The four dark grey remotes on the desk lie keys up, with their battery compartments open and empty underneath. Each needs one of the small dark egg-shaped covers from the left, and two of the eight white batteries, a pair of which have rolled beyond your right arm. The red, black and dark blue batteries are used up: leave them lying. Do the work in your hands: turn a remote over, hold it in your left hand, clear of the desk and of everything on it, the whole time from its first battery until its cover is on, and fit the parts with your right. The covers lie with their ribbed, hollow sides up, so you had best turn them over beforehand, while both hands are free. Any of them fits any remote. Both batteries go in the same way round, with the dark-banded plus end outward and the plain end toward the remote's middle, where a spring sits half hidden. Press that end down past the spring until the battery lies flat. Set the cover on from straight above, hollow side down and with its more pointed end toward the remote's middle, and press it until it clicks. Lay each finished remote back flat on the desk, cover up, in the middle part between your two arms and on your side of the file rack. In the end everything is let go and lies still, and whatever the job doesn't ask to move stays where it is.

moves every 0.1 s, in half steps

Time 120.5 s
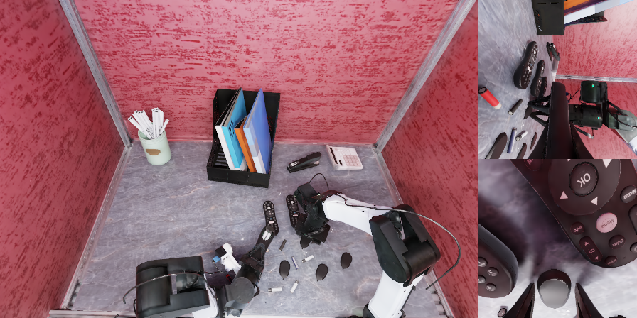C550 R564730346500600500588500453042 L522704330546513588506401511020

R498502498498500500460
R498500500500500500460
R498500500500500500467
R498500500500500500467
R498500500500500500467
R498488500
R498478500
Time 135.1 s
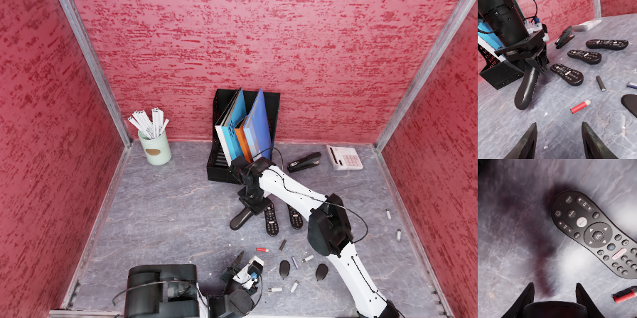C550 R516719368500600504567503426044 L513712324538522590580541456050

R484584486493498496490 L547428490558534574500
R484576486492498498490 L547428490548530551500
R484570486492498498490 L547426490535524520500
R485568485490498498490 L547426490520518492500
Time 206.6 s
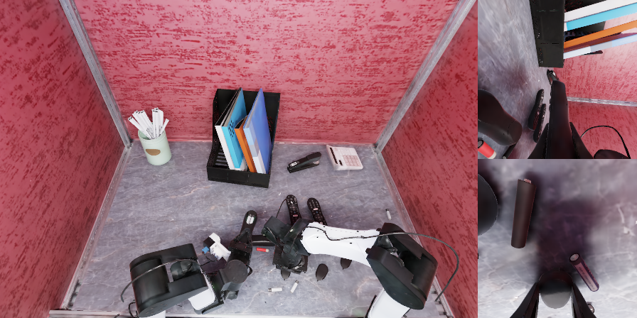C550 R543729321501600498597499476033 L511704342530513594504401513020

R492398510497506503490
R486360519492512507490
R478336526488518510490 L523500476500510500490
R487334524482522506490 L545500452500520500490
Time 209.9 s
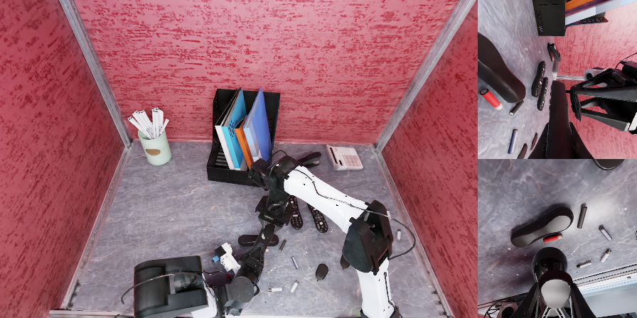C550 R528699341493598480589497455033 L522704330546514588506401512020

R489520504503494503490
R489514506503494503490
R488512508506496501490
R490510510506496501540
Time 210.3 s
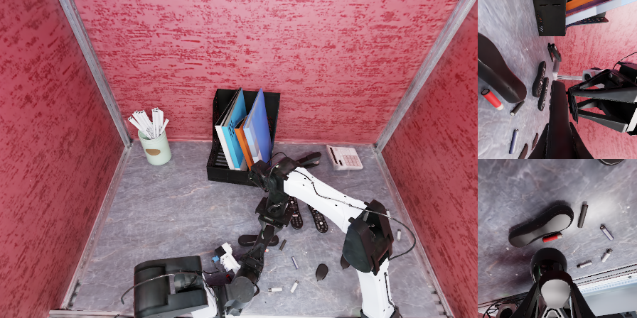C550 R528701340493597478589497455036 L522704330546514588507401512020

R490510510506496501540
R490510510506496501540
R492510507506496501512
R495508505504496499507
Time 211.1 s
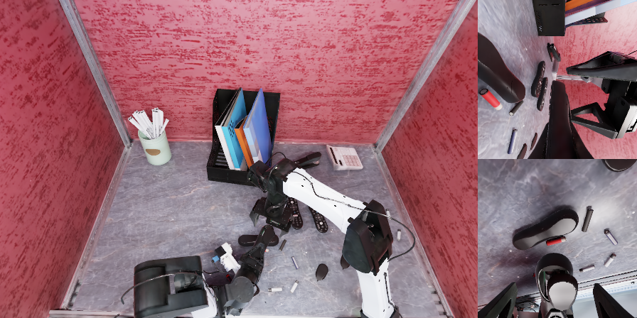C550 R527702342492598481590499456081 L522704330546513588506401512020

hold
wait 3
R502496492498502489495
R505492485498502479495
R506490481498504473490
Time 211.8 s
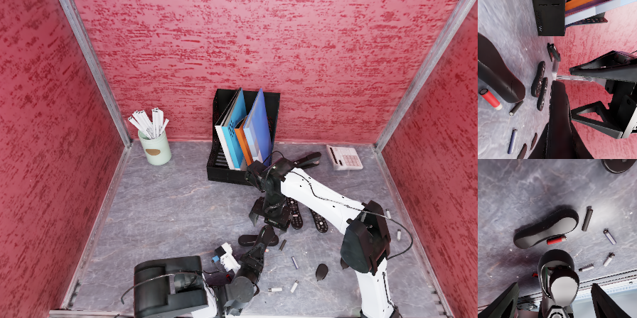C550 R526700341495598483591497458076 L522704330546513588506401512020

R513496478495506474490
R520504484494508478490
R523508489493508484490
R518514494496508489490
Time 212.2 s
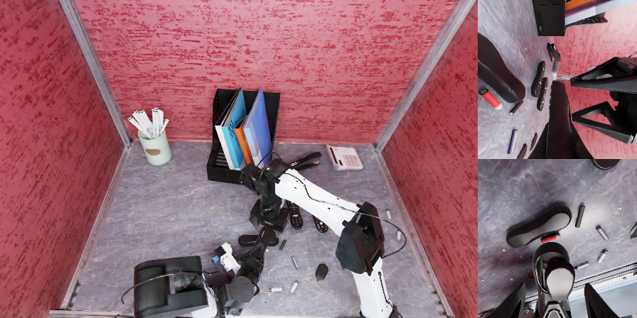C550 R527700339502598482590490458060 L522704330546513588506401512020

R511518494496506491490
R511520494495506493490
R509518494495506493490
R509518494497506493490
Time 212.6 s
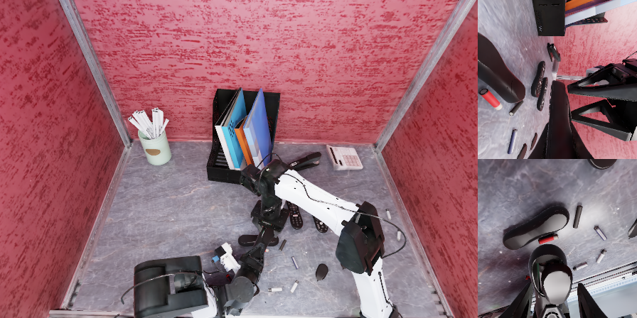C550 R527701339504598482590489457046 L522704330546513588506401512020

R509514496497506495490
R509512494497506495493
R509508494497504495500
R509506496499504496500
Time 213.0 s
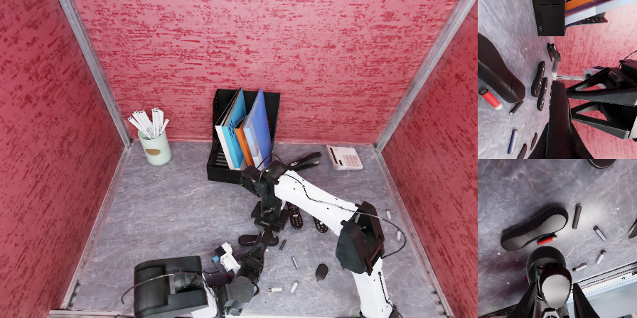C550 R528701339504598481590488457037 L522704330546513588506401512020

R509506496498504498500
R509506496498504498495
R507504495498504498495
R507500497498504498490
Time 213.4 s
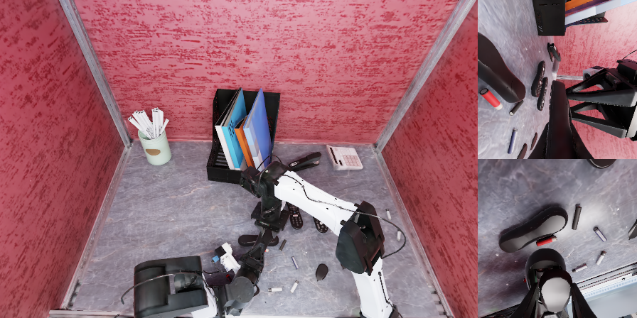C550 R528702338505598481589488457034 L522704330546513588506401512020

R507500497498504498490
R507500497498504498490
R507500497498504498495
R505498497498502498495
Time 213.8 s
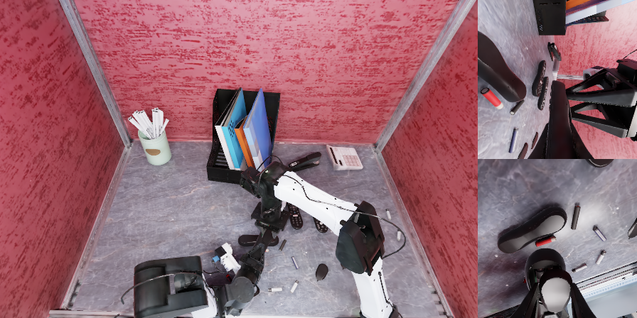C550 R528703338505598481589487456033 L522704330546514588506401512020

R505498497498502498495
R503496497500502500505
R503496497
R503498497
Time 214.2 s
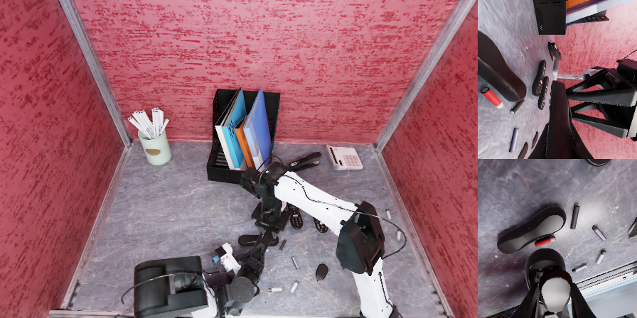C550 R528703338505598481588487455033 L522704329546514587507401512020

R502498498
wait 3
R500488502
R499480504
R498470508
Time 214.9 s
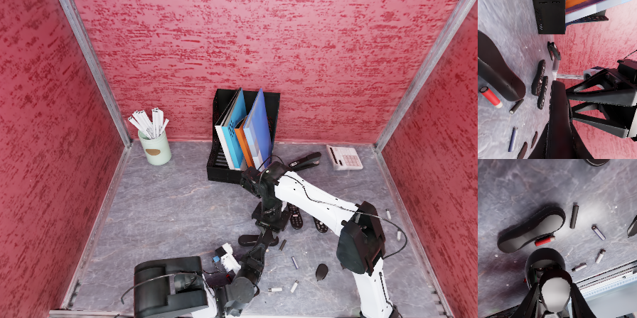C550 R528701338505598481588487455033 L522704329546513588506401512020

R497464512
R497476516502498509500
R495494522506496518500 L505502497
R497506522510496522500 L505502497
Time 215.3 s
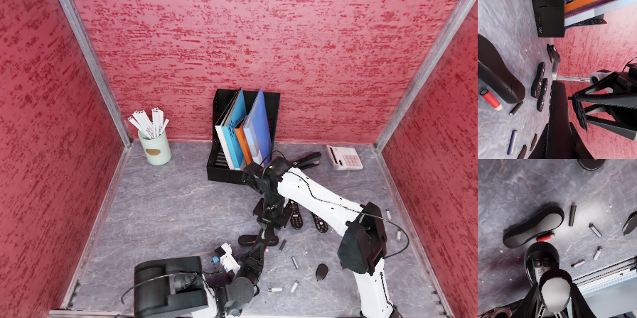C550 R529698339504598482588488455033 L522704330545513588506401512020

R489500522511496523500 L505502497
R477492524512496521500 L504502499
R473494523509494516500 L504502499
R476500517505496513500 L504502499
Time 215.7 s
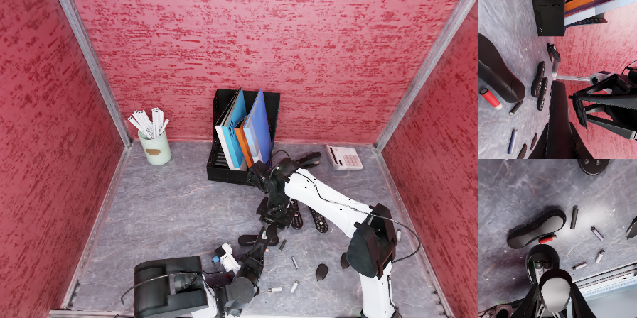C550 R530697340499599485589494454033 L522704330546513588506401512020

R478500516504496511500
R481500514504496511500
R483500513502496509500
R488500510503498507500
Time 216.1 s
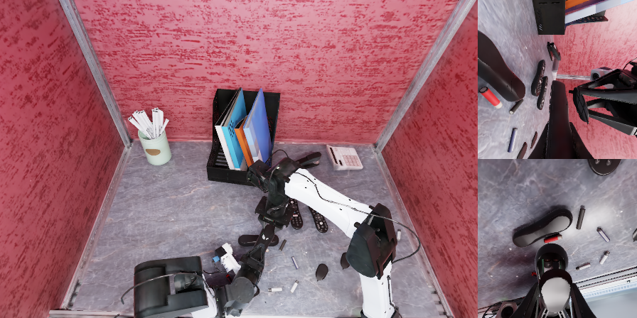C550 R528697341495599486590498456033 L522704329546513588506401512020

R494500509
R496500507
hold
hold
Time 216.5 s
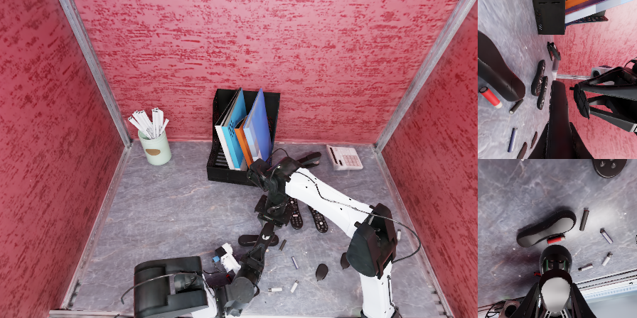C550 R527697342494599487590500456033 L522704329546513588506401512020

hold
hold
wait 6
R502508500501498486500
R503514503503498474500
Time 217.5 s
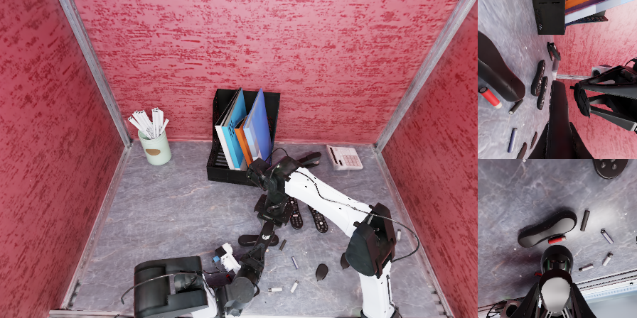C550 R527697343495599487590499456033 L522704329546513588506401512020

R506518501503498476500
R510520492502498480500
R515514489501500486500
R514512491500502490500
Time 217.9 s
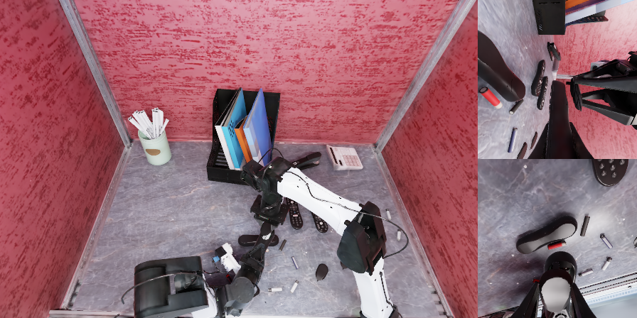C550 R526699343500599489590495457033 L522704329546513588506401512020

R514510491500502490500
R512510490500502492500
R512508490500502492500
R510508490500502492500
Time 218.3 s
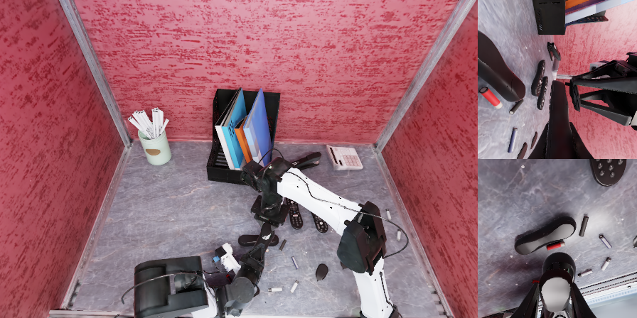C550 R527700343501599488590494457033 L522704329546513588506401512020

R510508492500500492500
R508504493501500494500
R505502495
R505500495
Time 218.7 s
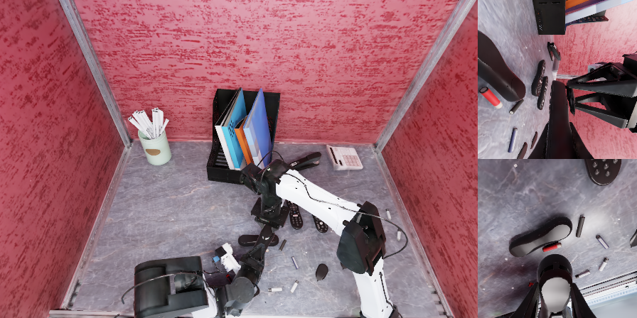C550 R528701342504599488590491457033 L522704329546514588506401512020

R502496498
R502496500
R502494502
R503494503
R502494500
R502494500
R502494500
R502496502
R502496500
